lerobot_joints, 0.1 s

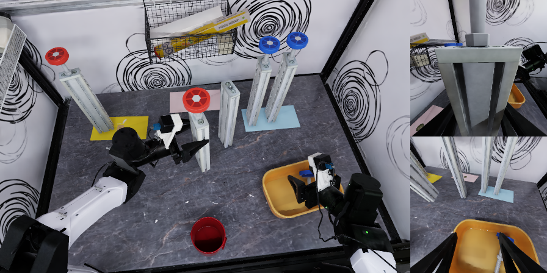R joints -9 46 26 -14 -30 -16, 282 -268 172, 79 37 -48, 40 -91 -3, 70. L joints -24 90 49 45 46 0, 356 23 294, 36 -93 5, -93 -36 -5, 61. Camera 15 4 865, 50 1 -87, -1 -100 -1
{"right_j1.pos": -9.4, "right_j2.pos": 45.8, "right_j3.pos": 26.1, "right_j4.pos": -14.0, "right_j5.pos": -30.1, "right_j6.pos": -16.3, "right_grip.pos": 75, "left_j1.pos": -23.6, "left_j2.pos": 90.5, "left_j3.pos": 49.5, "left_j4.pos": 45.1, "left_j5.pos": 45.9, "left_j6.pos": 0.0, "left_grip.pos": 65}

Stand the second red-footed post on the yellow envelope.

{"right_j1.pos": -8.0, "right_j2.pos": 49.8, "right_j3.pos": 31.2, "right_j4.pos": -19.7, "right_j5.pos": -23.6, "right_j6.pos": -16.2, "right_grip.pos": 75, "left_j1.pos": -20.9, "left_j2.pos": 88.0, "left_j3.pos": 46.6, "left_j4.pos": 47.9, "left_j5.pos": 39.3, "left_j6.pos": -0.3, "left_grip.pos": 42}
